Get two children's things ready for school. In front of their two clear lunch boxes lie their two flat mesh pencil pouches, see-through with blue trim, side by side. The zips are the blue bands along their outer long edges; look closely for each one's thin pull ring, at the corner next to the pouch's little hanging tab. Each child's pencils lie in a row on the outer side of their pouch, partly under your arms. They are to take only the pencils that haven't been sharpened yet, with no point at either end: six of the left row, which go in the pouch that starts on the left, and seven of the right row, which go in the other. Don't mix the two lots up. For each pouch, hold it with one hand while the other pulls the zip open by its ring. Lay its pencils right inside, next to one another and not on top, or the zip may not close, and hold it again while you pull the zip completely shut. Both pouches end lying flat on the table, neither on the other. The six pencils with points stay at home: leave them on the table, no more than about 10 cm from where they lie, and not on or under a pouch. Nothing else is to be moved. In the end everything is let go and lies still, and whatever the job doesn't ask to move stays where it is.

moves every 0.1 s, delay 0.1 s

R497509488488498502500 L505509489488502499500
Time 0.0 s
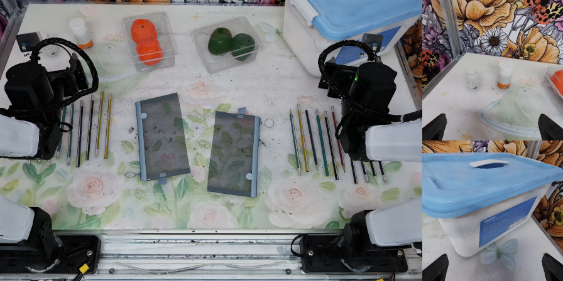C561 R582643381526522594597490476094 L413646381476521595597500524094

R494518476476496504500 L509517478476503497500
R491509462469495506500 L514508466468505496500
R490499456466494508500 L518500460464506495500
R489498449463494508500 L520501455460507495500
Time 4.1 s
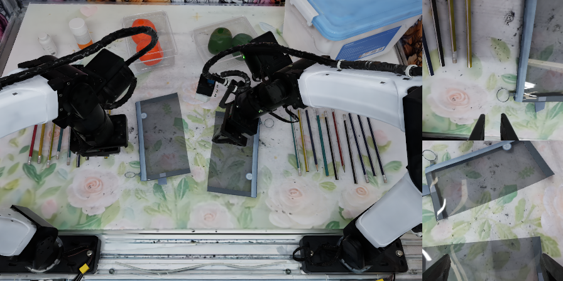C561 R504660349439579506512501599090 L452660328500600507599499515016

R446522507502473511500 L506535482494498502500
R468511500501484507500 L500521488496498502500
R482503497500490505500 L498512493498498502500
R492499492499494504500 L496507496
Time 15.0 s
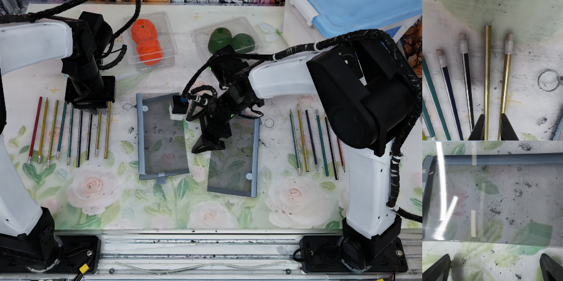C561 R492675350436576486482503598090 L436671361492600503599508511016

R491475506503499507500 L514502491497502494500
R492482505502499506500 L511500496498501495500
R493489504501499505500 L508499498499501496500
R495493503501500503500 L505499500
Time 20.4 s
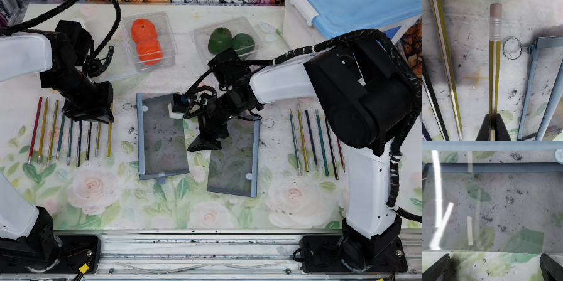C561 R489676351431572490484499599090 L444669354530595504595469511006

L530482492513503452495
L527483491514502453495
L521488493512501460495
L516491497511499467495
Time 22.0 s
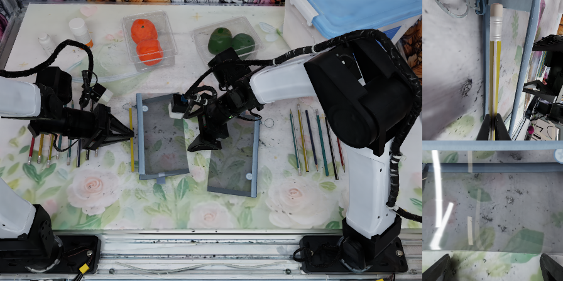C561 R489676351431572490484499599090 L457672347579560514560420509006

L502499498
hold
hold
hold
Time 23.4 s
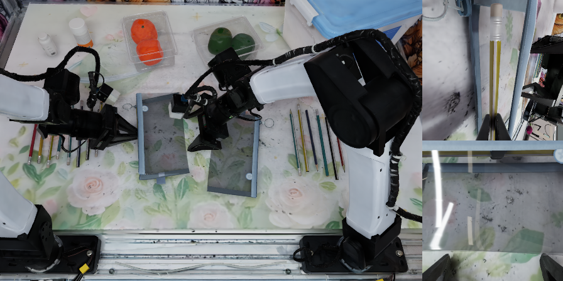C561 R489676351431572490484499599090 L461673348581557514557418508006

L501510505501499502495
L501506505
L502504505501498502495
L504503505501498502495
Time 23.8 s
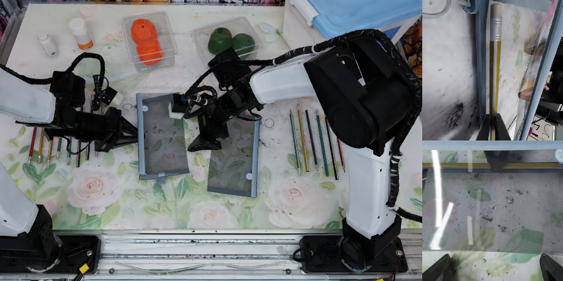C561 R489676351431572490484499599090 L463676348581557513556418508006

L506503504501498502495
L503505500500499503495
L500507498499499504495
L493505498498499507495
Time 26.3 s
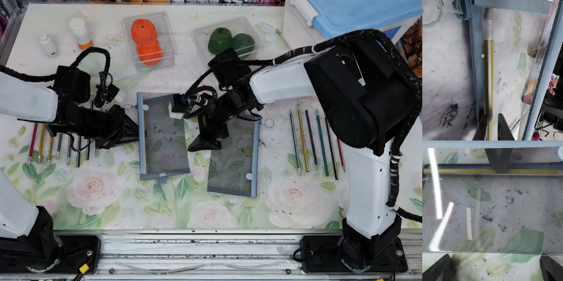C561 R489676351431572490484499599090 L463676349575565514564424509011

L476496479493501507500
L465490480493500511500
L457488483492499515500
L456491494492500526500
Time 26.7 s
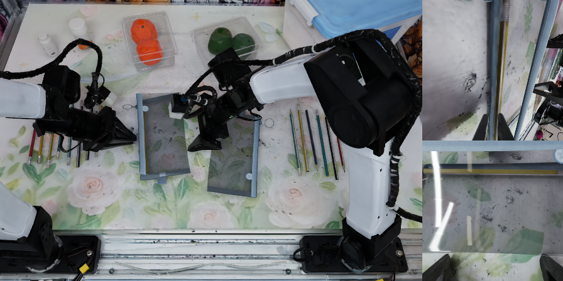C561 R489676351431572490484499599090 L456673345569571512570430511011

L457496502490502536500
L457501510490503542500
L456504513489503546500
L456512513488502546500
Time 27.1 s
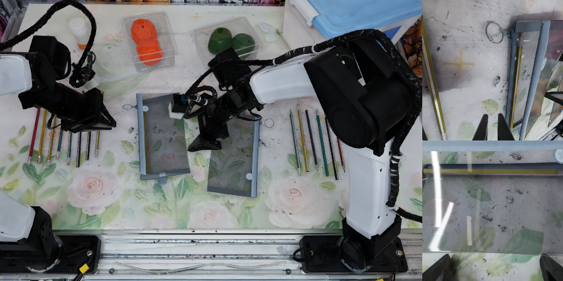C561 R489676351431572490484499599090 L445667352544589511589455510011

L456517513488502545500
L467518511490501535500
L478516510492501525500
L486512503494499515500
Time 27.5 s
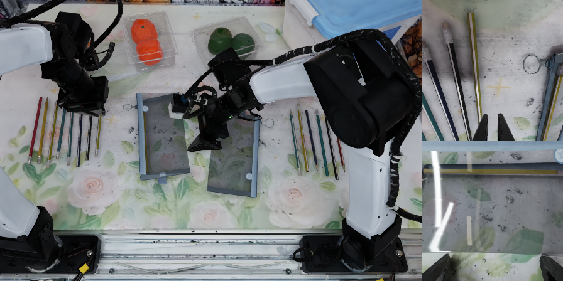C561 R489676351431572490484499599090 L437668360509599505599491506011

L489510498495498509500
L491508494496497506500
L493508495496497504500
L494508495496497503500
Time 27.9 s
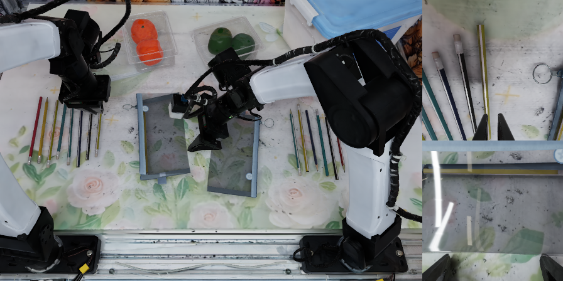C561 R489676351431572490484499599090 L435669361501600504600498504011

L495508495496497503500
L496507496496497502500
L497506497497498501500
L498503498
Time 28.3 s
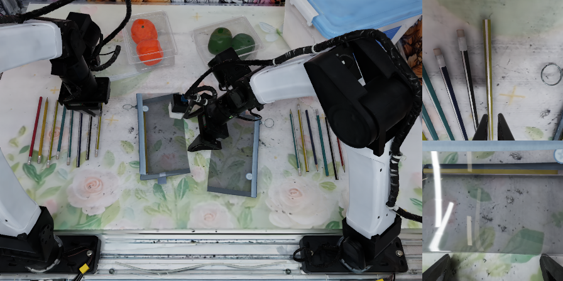C561 R489676351431572490484499599090 L434671360499600501600501506011

L500500500
hold
hold
L498506504502499500505
L496513506503498500505
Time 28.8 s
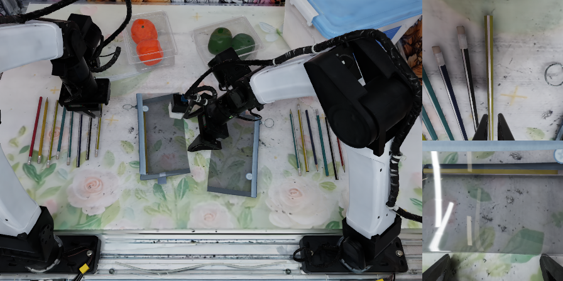C561 R489676351431572490484499599090 L434671360499600500600501507011

L497518505503498500500
L497521501
L497519496499499500500
L497515495498499500500
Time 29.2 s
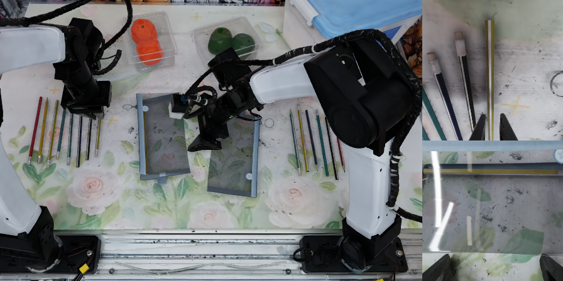C561 R489676351431572490484499599090 L434675361499600502600501507015

L497511496
L497508496
L497507496
L498506496
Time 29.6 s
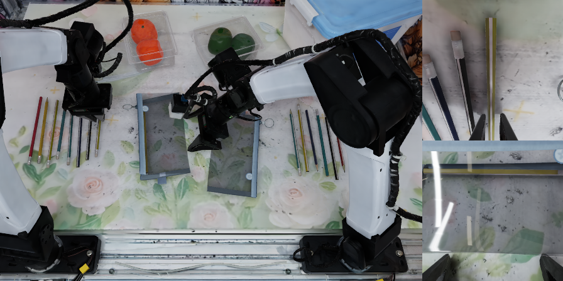C561 R489676351431572490484499599090 L434676360499600501600501508015

L498506495
L498506495
L498505496
L499503499
hold
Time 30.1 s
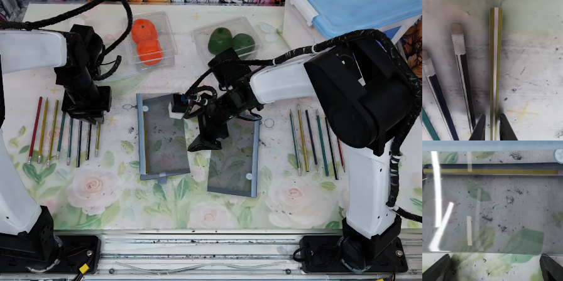C561 R489676351431572490484499599090 L433678359498600500600502508015

hold
hold
hold
L500500499500501500485
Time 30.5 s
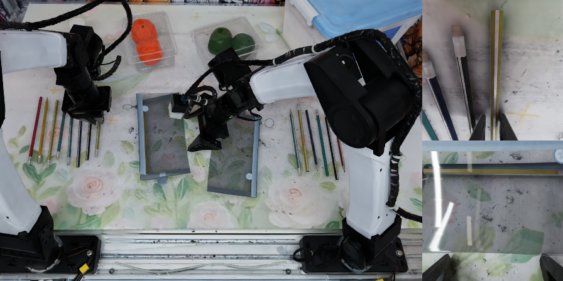C561 R489676351431572490484499599090 L433678360499600500600501508015

L500500499500501500485
L500500499500501500495
L500500499500501500495
L500500499500501500495
L503489496498501498495
L506478493497501496495
L517473496501502484495
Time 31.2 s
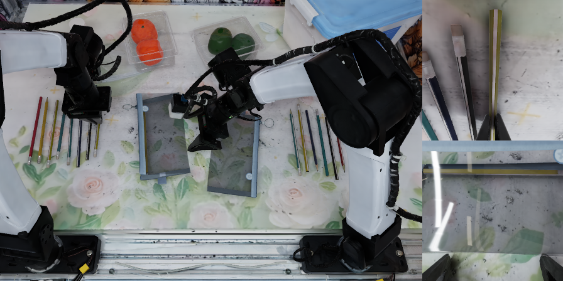C561 R489676351431572490484499599090 L433678359499600500600501508006

L528468499505502473495
L535465499510501462495
L539465495512501456495
L540470492512502453495
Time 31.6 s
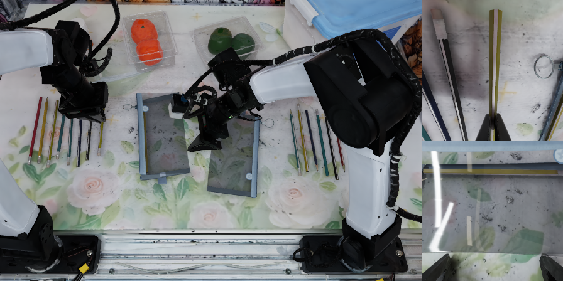C561 R489676351431572490484499599090 L438672357521598502597479510006

L540471494514503452495
L538475496515502452495
L536477495516502453495
L530483498514500461495
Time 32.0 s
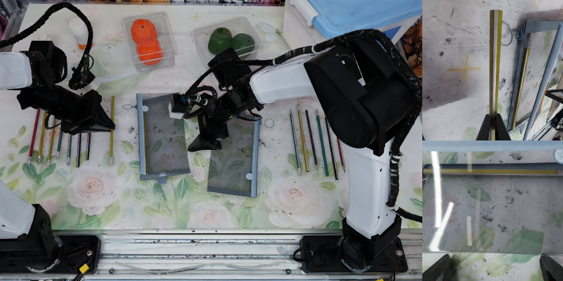C561 R489676351431572490484499599090 L446670350559580507580441512006

L523486502513499468495
L525494511511499480495
L529503515507499489495
L531505514505500494495
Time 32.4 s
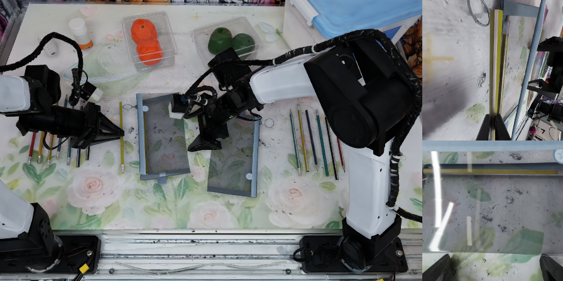C561 R489676351431572490484499599090 L452672347577563514562422511006

L531504510504501495495
L521502508503501495495
L514503506503501495495
L509501504501501496495
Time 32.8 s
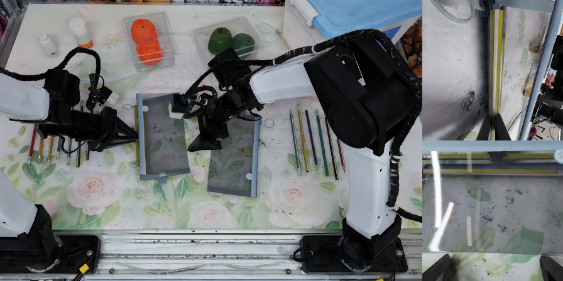C561 R489676351431572490484499599090 L460676348578561514560421508006

L507501499499501497495
L505500497498501498495
L505500497
L504499498
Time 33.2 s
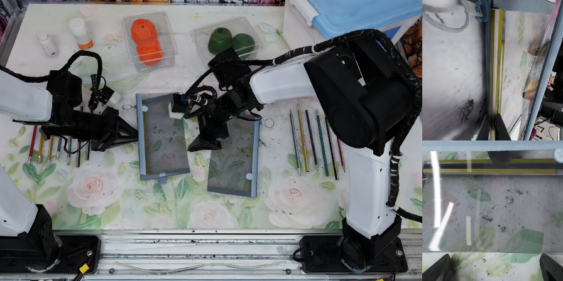C561 R489676351431572490484499599090 L460676348579560514559420508006

L504498500
L504497500
L504497500
L504497500
L503497501
L503497501
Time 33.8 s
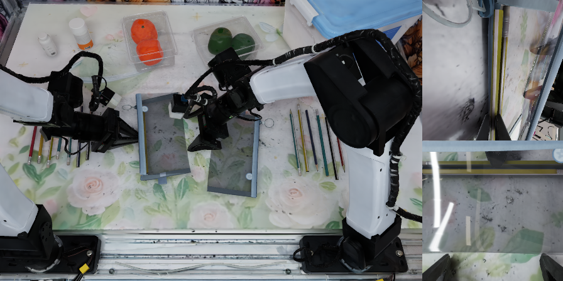C561 R489676351431572490484499599090 L461677348579560513559420509006

L502497501
L502497501
L501497501
L501498502
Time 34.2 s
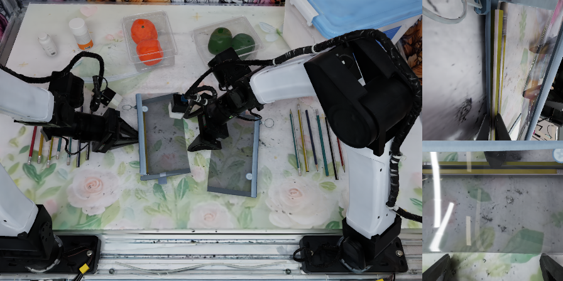C561 R489676351431572490484499599090 L461677348579559513559420509006

L500498502
L500498502
L500499502
L500499502
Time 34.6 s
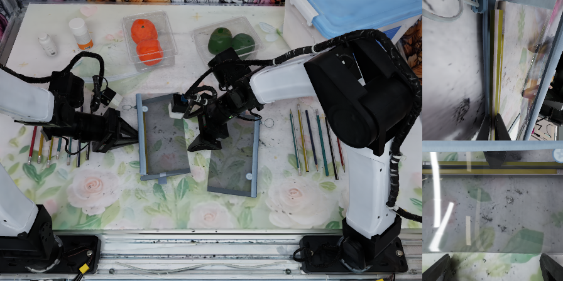C561 R489676351431572490484499599090 L462676348580559513558419508006

L499499502
hold
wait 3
L504501505501498500495
L507501510503495500495
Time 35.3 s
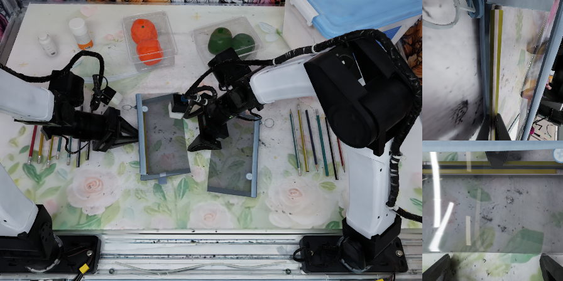C561 R489676351431572490484499599090 L462676348580559513558419508006

L509502508503496500495
L510503503501498501495
L505506497
L501508494498499503495
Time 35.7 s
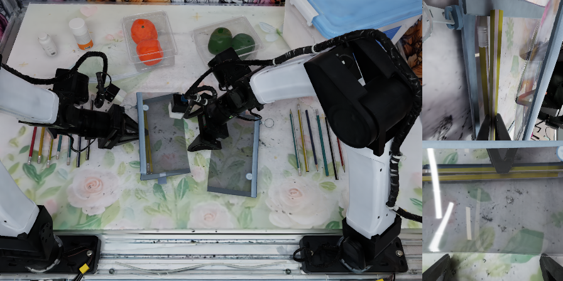C561 R489676351431572490484499599090 L465675350581557515557418508006

L495507494497499506495
L490506494497499508495
L492504496499499508495
L495500501501499507495
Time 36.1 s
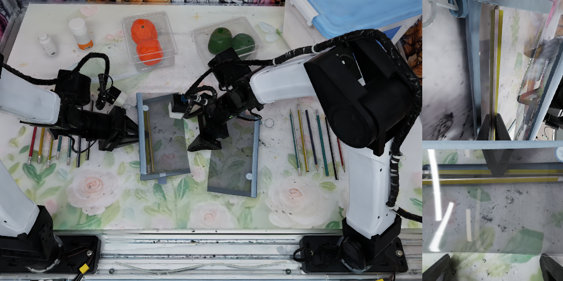C561 R489676351431572490484499599090 L465676349580559513558419510006

L497498503503500506495
L497498504504500505495
L497499503504500505495
L497498503504500504495
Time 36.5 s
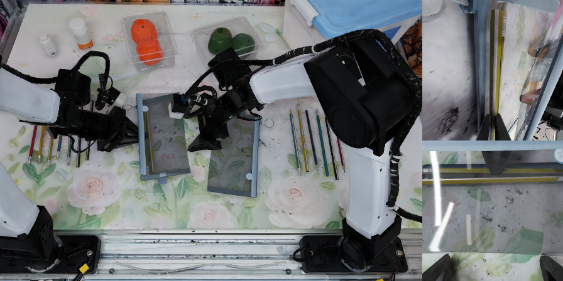C561 R489676351431572490484499599090 L464676348578561513560421512006

L497498503504500504495
L497498503504500504495
L498499503503500503495
hold
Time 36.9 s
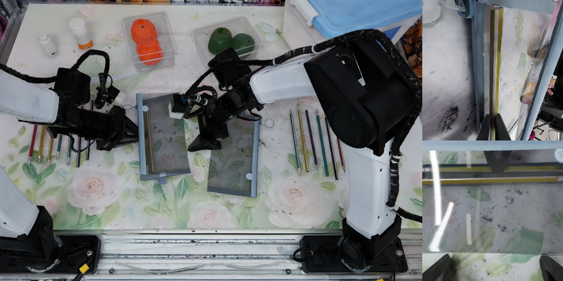C561 R489676351431572490484499599090 L464676349577562514561422510006

hold
hold
hold
hold
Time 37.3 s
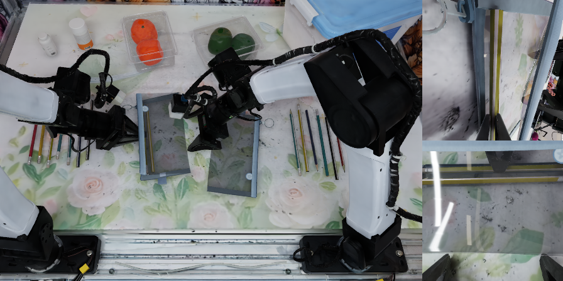C561 R489676351431572490484499599090 L463676349576563515563423509006

hold
L499501498499500501514
L498502497499499502505
L495502493497500504500
L492505490496500506500
L484499484495501507500
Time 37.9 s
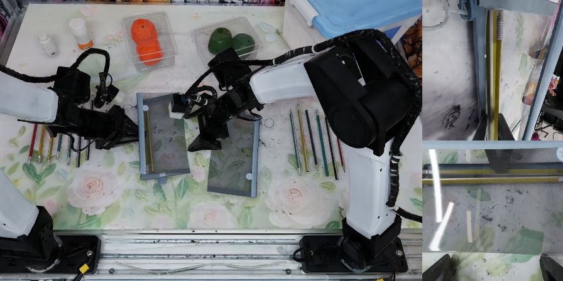C561 R489676351431572490484499599090 L463676349575565514564424510011

L476495481494502508500
L465489482493501512500
L457486484493500515500
L453489492492500526500
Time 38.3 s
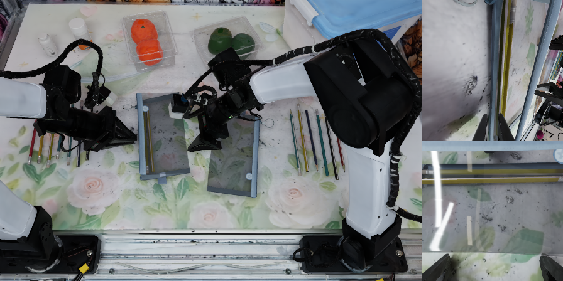C561 R489676351431572490484499599090 L456673346569571512570430511010

L450495498490501535500
L448500505489502542500
L445502509489502545500
L447509508488502545500
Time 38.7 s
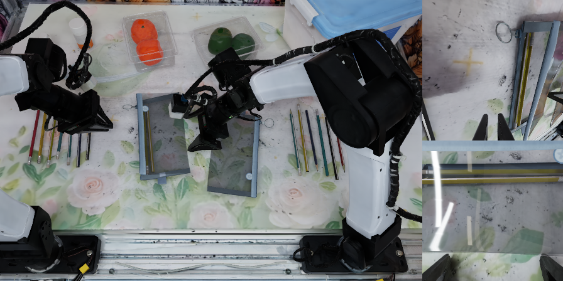C561 R489676351431572490484499599090 L443667351544589511588455512010

L447514508488501545500
L460516506490501535500
L472514507492501525500
L482510503494500515500
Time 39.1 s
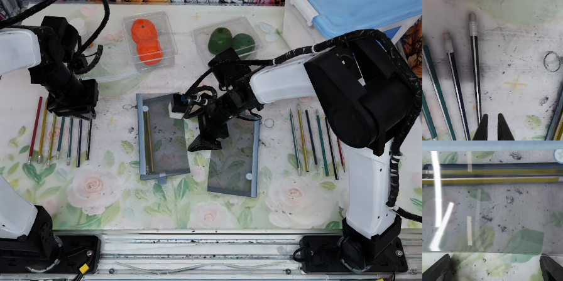C561 R489676351431572490484499599090 L431669357509599505599491510010

L489508499495499509500
L492506496496498505500
L494506495496498503500
L495505496497498502500
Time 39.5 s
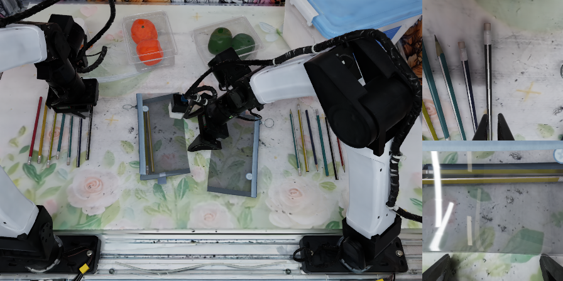C561 R489676351431572490484499599090 L429670359501600504600499509010

L496505496497498502500
L497505497497498502500
L498504497498499501500
L498502499
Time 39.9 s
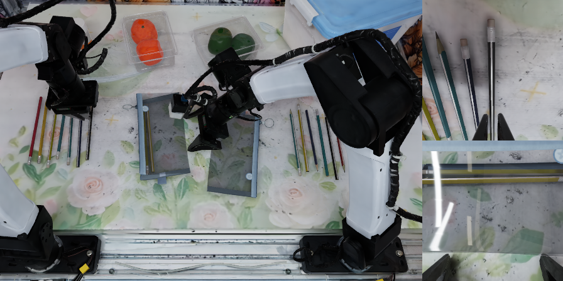C561 R489676351431572490484499599090 L428671358499600501600501509010

hold
hold
L501506503502499500505
L501513505503499500505
L500517504
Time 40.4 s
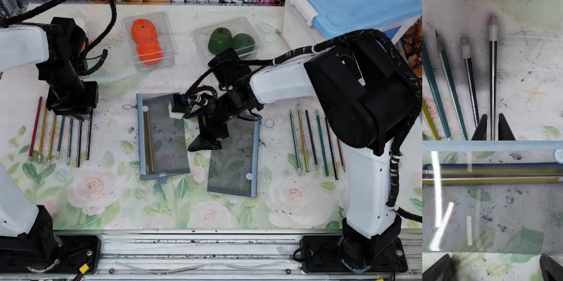C561 R489676351431572490484499599090 L428671358499600501600501510013

L499522500
L499519495498500500500
L500516494
L500510495
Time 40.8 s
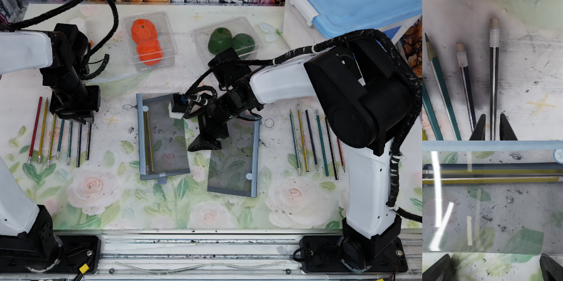C561 R489676351431572490484499599090 L428676358499600501599501510015

L500508495
L500506496
L500506496
L500505496
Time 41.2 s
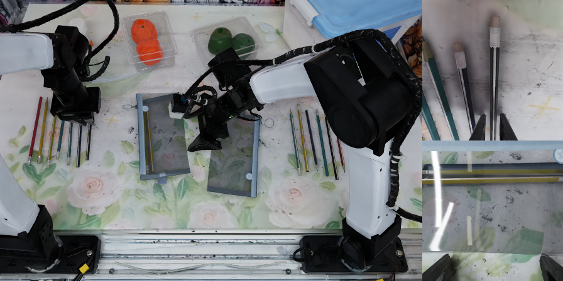C561 R489676351431572490484499599090 L428677358499600501599501510015

L499505496
L500504496
L500503498
hold
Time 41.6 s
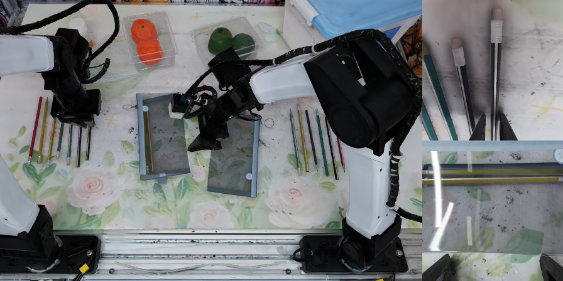C561 R489676351431572490484499599090 L428678357499600500599501510015

hold
hold
hold
hold
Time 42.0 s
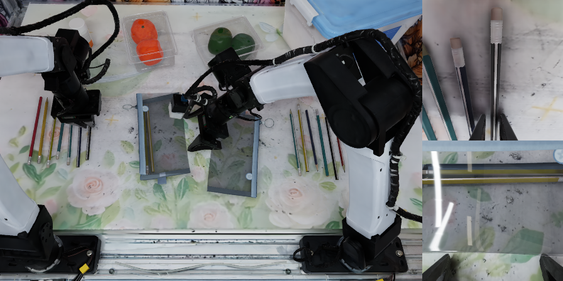C561 R489676351431572490484499599090 L428678357499600501599501510015

L500500499499500500485
L500500500499500500485
L500500500499500500495
L500500500499500500495
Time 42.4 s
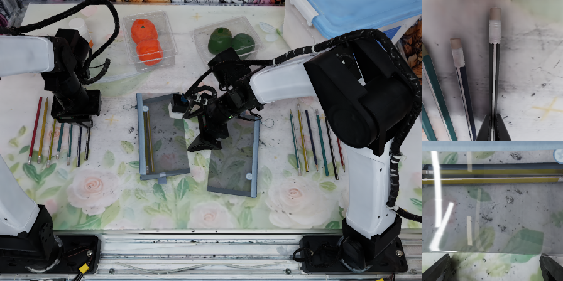C561 R489676351431572490484499599090 L428678357499600501599501510006

L500500501500500500495
L504489498499501498495
L507478495497501496495
L518473497501501484495
L529470501506501473495
L539468499510501462495
L543467496512501456495
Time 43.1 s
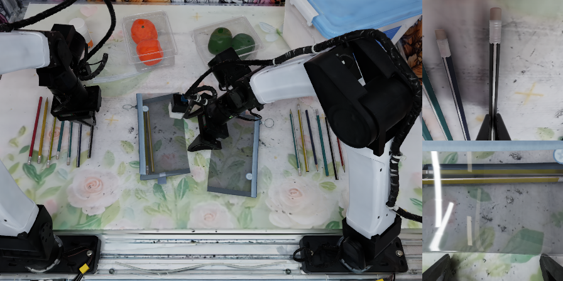C561 R489676351431572490484499599090 L432674356512599500599488511006

L545471493513501453495
L546472495515502452495
L544476496516501452495
L542478497517501453495
